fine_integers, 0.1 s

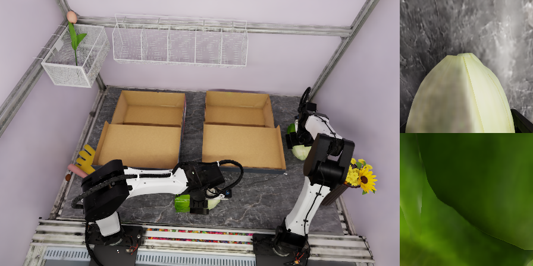R 416 -455 40, 8 -32 -94, 2 -95 32, 91. L 147 -13 42, 9 -19 -98, -100 -1 -8, 91. Camera -118 4 908, 55 1 -83, 5 -100 2
41609,-45499,3989,28110,471,1145,9125,14685,-1294,4180,21571,-21556,3034,9146

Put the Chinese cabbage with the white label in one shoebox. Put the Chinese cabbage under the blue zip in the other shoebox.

41902,-45578,4284,28078,494,1301,9126,14730,-1292,4183,21543,-21589,3050,9160
